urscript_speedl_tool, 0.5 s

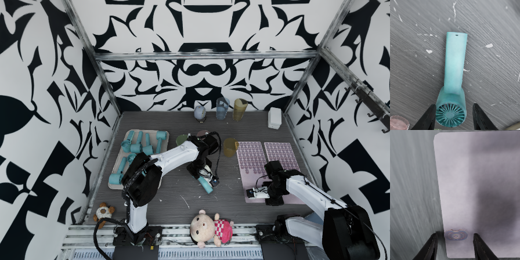R 349 868 270, 0 100 0, -2 0 100, 41. L 27 804 369, 8 100 -1, -77 5 -64, 44. Camera 887, 0 78 62, 100 0 0

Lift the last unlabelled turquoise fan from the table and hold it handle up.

speedl(in_tool([0.000, 0.000, 0.000, 0.00, 0.00, 0.00]), a=5) # right
rq_move(137) # right
speedl(in_tool([0.003, -0.010, 0.010, -0.02, 0.01, 0.06]), a=5) # left
rq_move(130) # left
